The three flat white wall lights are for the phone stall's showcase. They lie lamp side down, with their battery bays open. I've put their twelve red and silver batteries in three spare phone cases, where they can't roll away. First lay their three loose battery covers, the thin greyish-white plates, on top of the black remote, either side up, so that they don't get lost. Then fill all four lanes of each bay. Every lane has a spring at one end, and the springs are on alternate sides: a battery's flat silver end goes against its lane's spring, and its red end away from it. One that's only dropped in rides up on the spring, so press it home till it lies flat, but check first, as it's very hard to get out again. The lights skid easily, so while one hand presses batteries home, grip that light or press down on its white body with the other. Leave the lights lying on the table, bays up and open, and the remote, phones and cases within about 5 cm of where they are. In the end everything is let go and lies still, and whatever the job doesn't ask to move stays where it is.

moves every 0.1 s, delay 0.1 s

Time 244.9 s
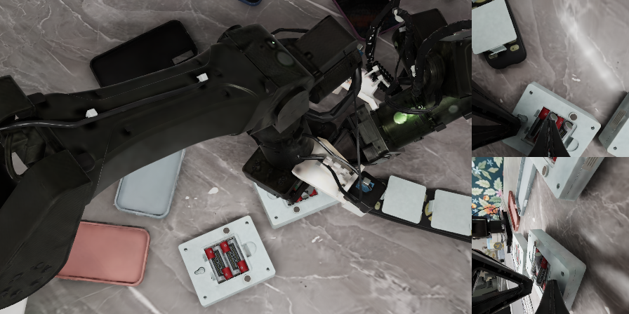C569 R517672315419553474545584531000 L519673302530592475435500424004

R505514501500500494500 L491526497495500508500
R505514501500500494500 L487529496495500509500
R505514501500500494500 L482533493495500512500
R505514501500500494500 L477540490494500514500
R506514501500500494500 L477538490495500514500
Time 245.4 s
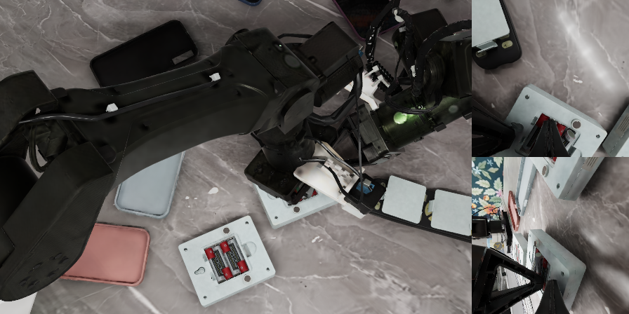C569 R517672315419553474545584531000 L519676302527592473435497424004

R505514501500500494500 L477538490495500514500
R505514501500500494500 L483527492496500510500
R505514501500500494500 L489516494498500506500
R505514501500500494500 L494505496499500503500
R505514501500500494500 L500495499501500499500
R506514501500500494500 L501482501503500497500
R505514501500500494500 L503469502506500494500
R505514501500500494500 L496470500506500494500
R505514501500500494500 L490472498505500495500
R505514501500500494500 L487478496504500496500
R505514501500500494500 L488485497503500497500
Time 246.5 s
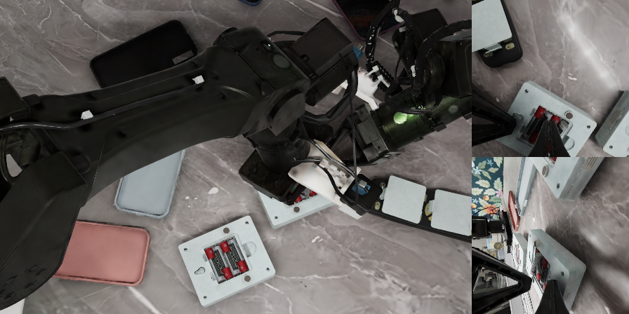C569 R517672315419553474545584531000 L518672301530592475435500424004

R505514501500500494500 L491491499502500498500
R506514501500500494500 L495493502
R506514501500500494500 L498494504502500498500
R505514501500500494500 L498496503
R505514501500500494500 L498498502501500499500
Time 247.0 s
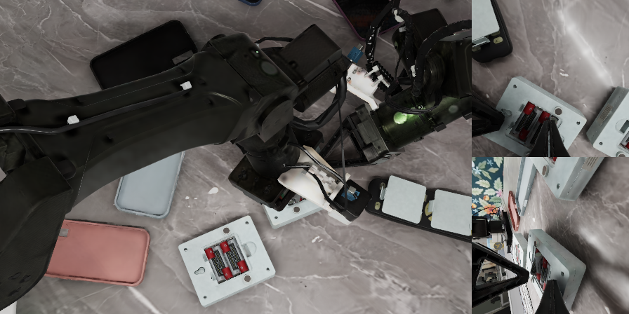C569 R517672315419553474545584531000 L515673300529592475435499424004

R505514501500500494500 L497497502
R505514501500500494500 L498496502
R505514501500500494500 L498496502
R505514501500500494500 L498496502
R505514501500500494500 L498496502
R506514501500500494500 L498496502
R505514501500500494500 L498496501
R505514501500500494500 L498497500
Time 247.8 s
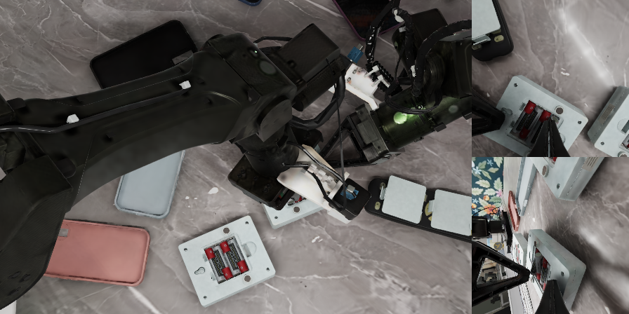C569 R517672315419553474545584531000 L515673300529592475436500423004

R505514501500500494500 L499497500
R506514501500500494500 L500496500
R506514501500500494500 L501495501
R505514501500500494500 L501495501
R505514501500500494500 L501495501
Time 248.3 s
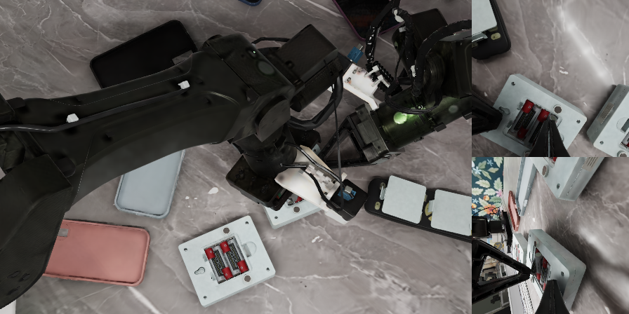C569 R517672315419553474545584530000 L514673300529592475435499424004

R506514501500500494500 L501497501
R505514501500500494500
R505514501500500494500
R505514501500500494500
R505514501500500494500 L498509499498500502500
R506514501500500494500 L496519498496500505500
R506514501500500494500 L492527495495500508500
R505514501500500494500 L487535493493500511500
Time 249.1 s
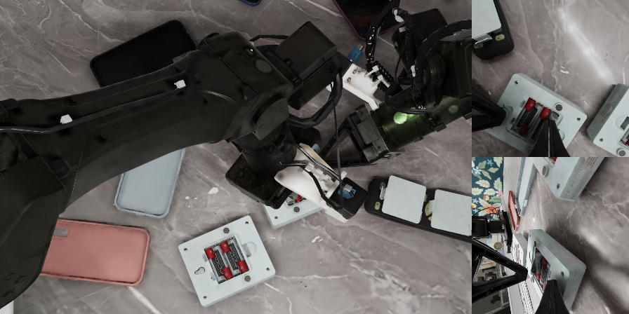C569 R517672315419553474545584530000 L514673300529592475435500424004

R505514501500500494500 L483539491493500513500
R505514501500500494500 L481540489493500513500
R505514501500500494500 L480540489493500514500
R505514501500500494500 L480540489493500514500
R506514501500500494500 L491517495496500506500
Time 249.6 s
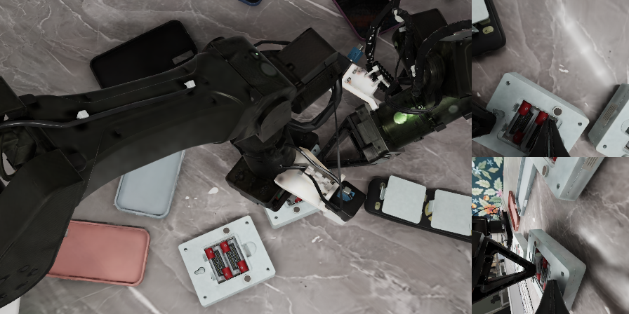C569 R517672315419553474545584530000 L514676300527593474436497424004

R506514501500500494500 L503496500500500499500
R505514501500500494500 L505484501503501496500
R505514501500500494500 L507471503505501493500
R506514501500500494500 L506473511505501494500
R506514501500500494500 L503481517503501496500
R505514501500500494500 L501494520
R505514501500500494500 L499502518
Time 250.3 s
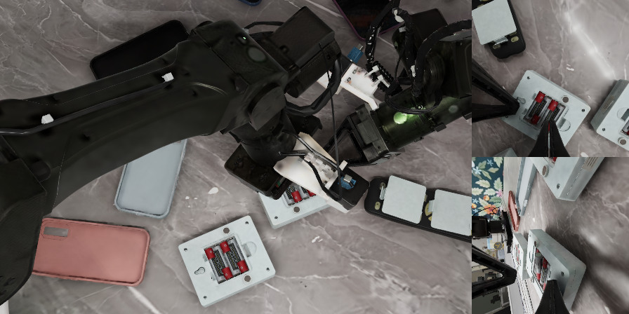C569 R517672315419553474545584530000 L515668304533592479435506424004

R505514501500500494500 L500508512497501502500
R505514501500500494500 L500512504496501503500
R505514501500500494500 L500515499495501503500
R505514501500500494500 L500516497495501503500
R505514501500500494500 L501518497495501504500
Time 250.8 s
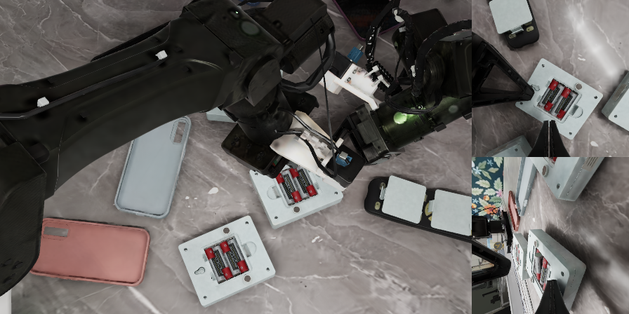C569 R517672315419553474545584530000 L514666309533592480436507424004

R506514501500500494500 L500520497495501504500
R505514501500500494500 L500520497495500504500
R505514501500500494500 L501516498496500503500
R505514501500500494500 L501513498496500502500
R506514501500500494500 L501513498496500502500
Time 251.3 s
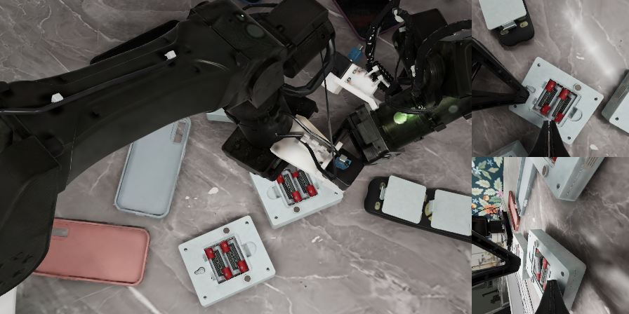C569 R517672315419553474545584530000 L514669308531592478435504424004

R505514501500500494500 L501512498496500502500
R505514501500500494500 L501512498496500502500
R505514501500500494500 L501512498496500502500
R505514501500500494500 L502510499497500502500
R505514501500500494500 L502504499
R506514501500500494500 L503499500
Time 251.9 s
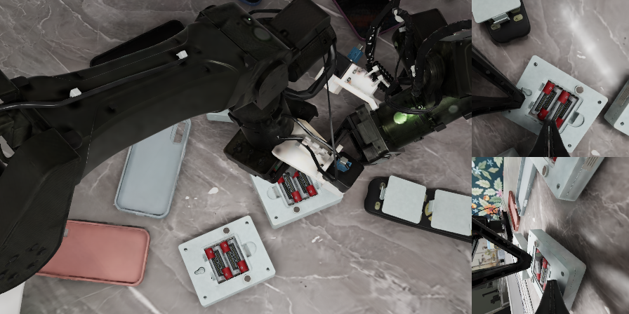C569 R517672315419553474545584530000 L514673308529593476435500424004

R505514501500500494500 L502497499
R505514501500500494500 L501498498
R505514501500500494500 L500499498
R506514501500500494500 L500500498
R506514501500500494500
R505514501500500494500
R505514501500500494500
R506514501500500494500 L498509498498500502500
R506514501500500494500 L496519496496500504500
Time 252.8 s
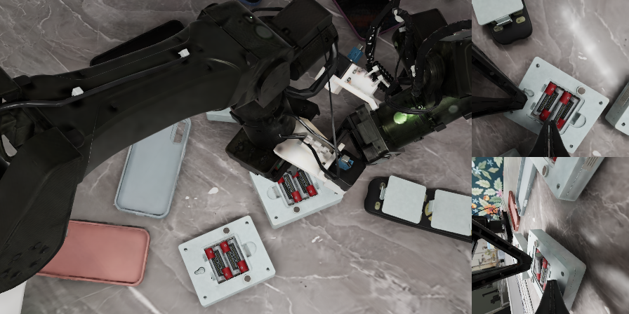C569 R517672315419553474545584530000 L514672308529592476435500424004

R505514501500500494500 L492528492495501507500
R505514501500500494500 L488534489494501509500
R505514501500500494500 L485534488494501511500
R506514501500500494500 L479541487493500513500
R505514501500500494500 L479540487493500513500
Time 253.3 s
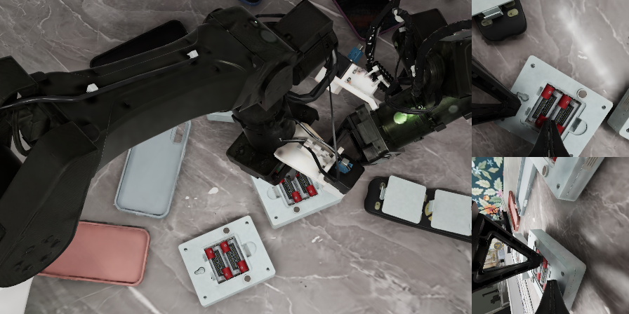C569 R517672315419553474545584530000 L514676308527592473435497424004

R505514501500500494500 L479538487494501513500
R505514501500500494500 L489516494498500506500
R506514501500500494500 L499495502502500499500
R505514501500500494500 L501482503504500497500
R505514501500500494500 L503470504507500494500
R506514501500500494500 L500470503505500496500
R506514501500500494500 L496472502503500498500
R505514501500500494500 L492481500500500501500
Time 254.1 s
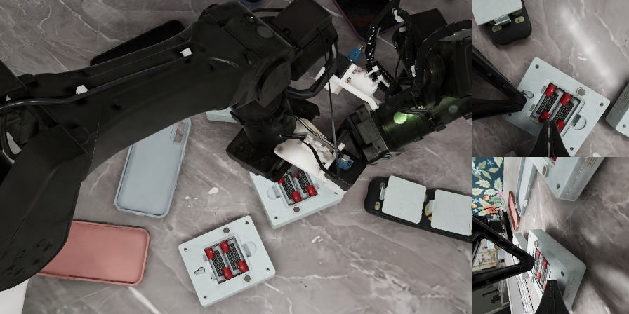C569 R517672315419553474545584530000 L514672308530592474435500424004

R506514501500500494500 L492487500499500502500
R506514501500500494500 L493489501
R505514501500500494500 L495491502
R505514501500500494500 L497492502
R505514501500500494500 L498492503
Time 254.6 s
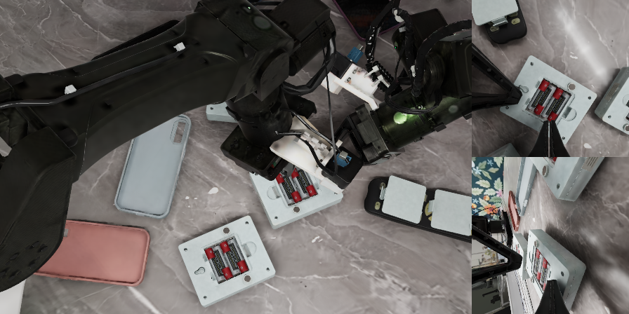C569 R517672315419553474545584530000 L513670307527592472435496424004

R506514501500500494500 L499492503
R506514501500500494500 L499492504
R506514501500500494500 L499492504
R505514501500500494500 L500493504
R505514501500500494500 L500494502
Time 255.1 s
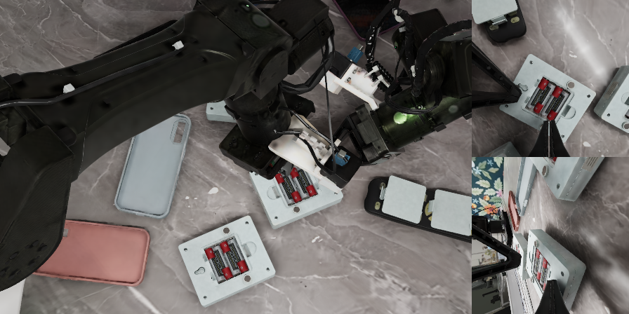C569 R517672315419553474545584530000 L512670307527592472435496424004

R506514501500500494500 L501495501
R506514501500500494500 L500497501
R505514501500500494500
R505514501500500494500
R506514501500500494500
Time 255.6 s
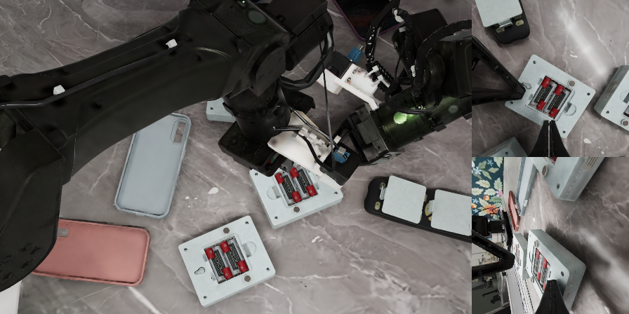C569 R517672315419553474545584530000 L512668308528592474435498424004

R503503501500500497500 L490490505500496501536
R500492500500500500500 L481479510500492501536
R505483501 L469475516501488501520
R509475503 L463476520501486501500
R512468505 L461484519500485502500
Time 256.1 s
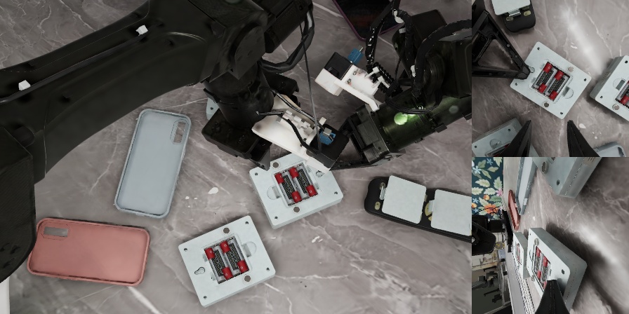C569 R518671314419553473545584529000 L507662312531592477441500420039

R519463514503505500540 L459496516498486504500
R525462517503509500540 L458504514497486504500
R529465519502512500526 L457508513496487504500
R529469520502513500500 L456507514497486503500
R527472520502513500500 L457505515497487503500
